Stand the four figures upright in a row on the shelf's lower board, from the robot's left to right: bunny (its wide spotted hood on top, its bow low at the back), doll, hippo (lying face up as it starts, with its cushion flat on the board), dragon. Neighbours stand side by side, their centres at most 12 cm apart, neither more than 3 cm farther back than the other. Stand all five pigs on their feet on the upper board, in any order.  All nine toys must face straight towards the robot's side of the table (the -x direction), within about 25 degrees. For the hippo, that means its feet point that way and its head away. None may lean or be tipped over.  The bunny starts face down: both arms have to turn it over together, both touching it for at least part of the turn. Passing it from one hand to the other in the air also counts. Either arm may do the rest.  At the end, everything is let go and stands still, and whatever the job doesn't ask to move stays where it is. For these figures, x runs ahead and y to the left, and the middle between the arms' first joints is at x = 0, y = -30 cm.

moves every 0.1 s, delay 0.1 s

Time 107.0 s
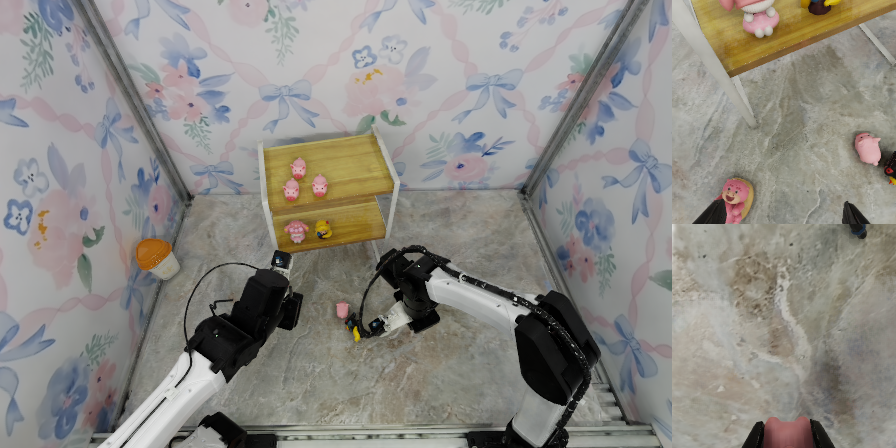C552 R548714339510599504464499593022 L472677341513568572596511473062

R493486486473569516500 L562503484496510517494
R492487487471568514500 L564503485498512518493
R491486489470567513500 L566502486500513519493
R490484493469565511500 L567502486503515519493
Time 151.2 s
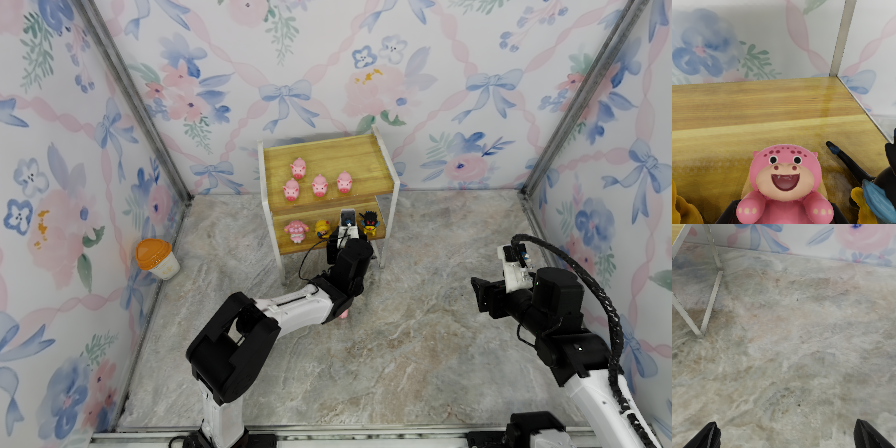C552 R581677349480553582597499524071 L504681388499523597600500501046

L500500499499500501508
L499499499
L499496500
L500493497
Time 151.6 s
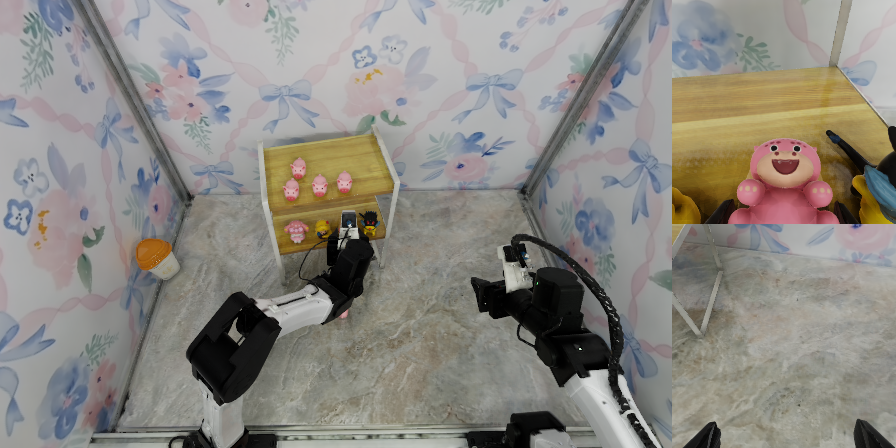C552 R581677349480553582597499524071 L504683387500526597600502500054

L502492494
L502492484
L500491476
L499497459499500498500
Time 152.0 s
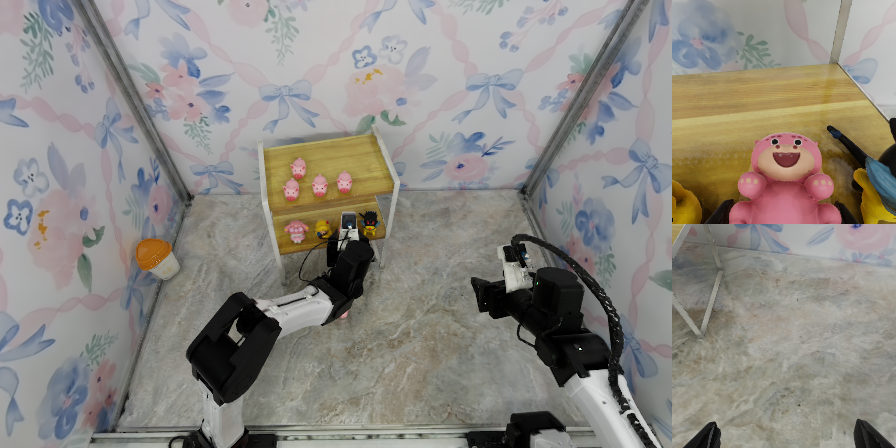C552 R581677349480553582597499524071 L504684386499526597600503500054

L498501448496500497500
L494513438492500496495
L491524434489499495495
L486528432488497494494
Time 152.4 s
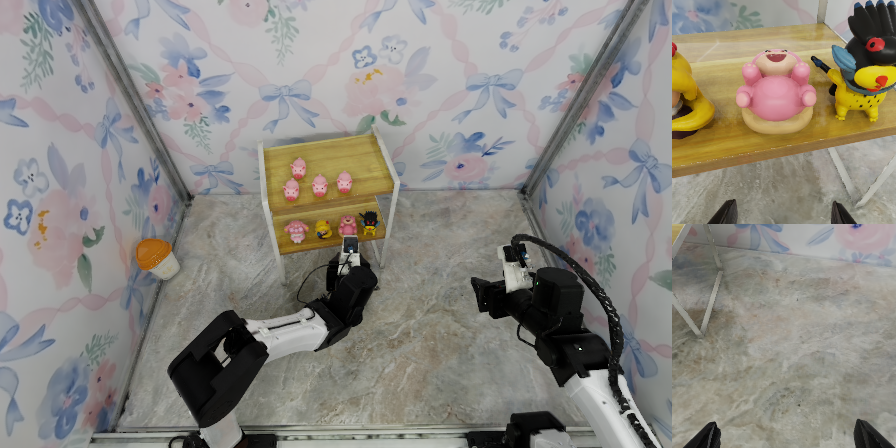C552 R581677349480553582597499524071 L504690369503533594600504495051

L484530432489495494500
L486528435491495494500
L489528438493495495500
L492523453496496496500
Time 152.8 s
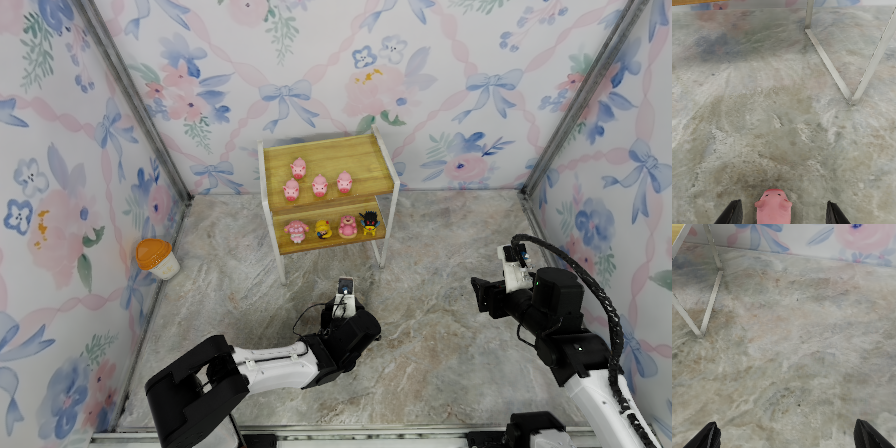C552 R581677349480553582597499524071 L502703346506547588600502492047

L494519467498497497500
L492512486501496498500
L491508498502495499500
L493503503503495499500
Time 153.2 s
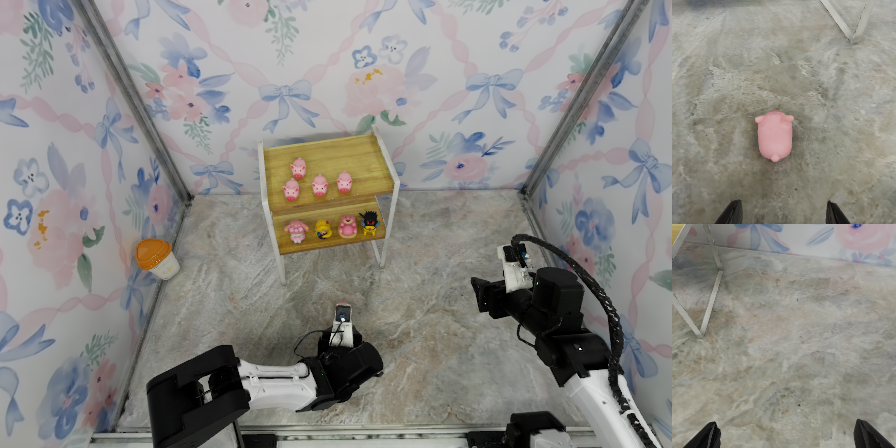C552 R581677349480553582597499524071 L501713334507553584600503491047

L496496504504496498500
L499492504504496497500
L499491504504496497500
L499491504504496498500
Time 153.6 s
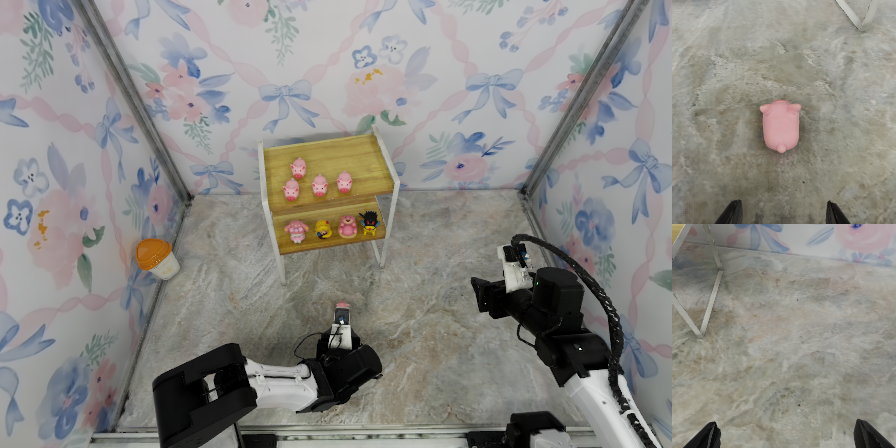C552 R581677349480553582597499524071 L500715334506554584600503491047

L499491504504497498500
L499491504504497498500
L500492503503498498500
L501494502
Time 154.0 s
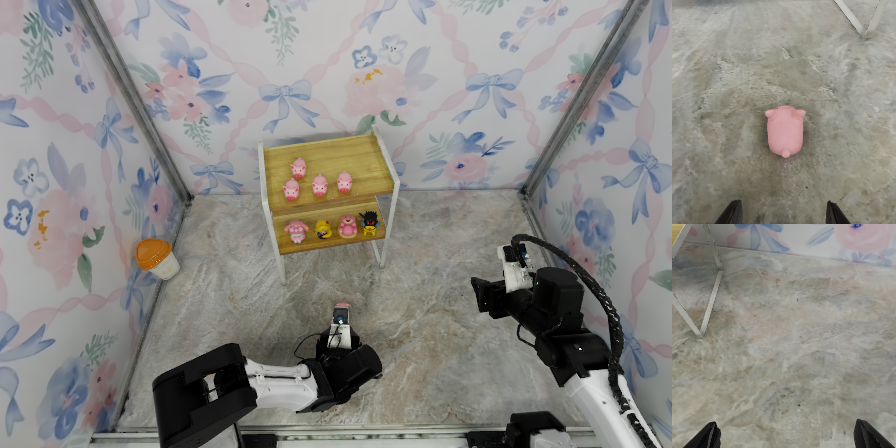C552 R581677349480553582597499524071 L499714335504552585600503493046

L502495501
L502496501
L502497501
L502497501
